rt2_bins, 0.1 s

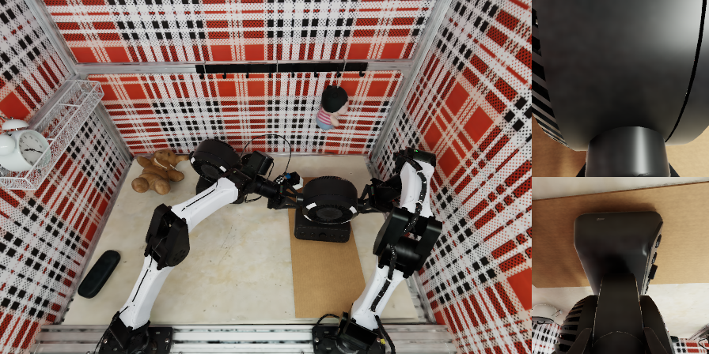R 357 -391 177, 8 44 -90, -99 12 -3, 35. L 383 -174 173, -10 -87 -49, -99 14 -4, 35. Camera -109 -80 902, 63 1 -77, 0 -100 -1

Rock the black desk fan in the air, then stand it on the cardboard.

0 128 128 128 128 128 128 255 128 128 127 128 128 128 255
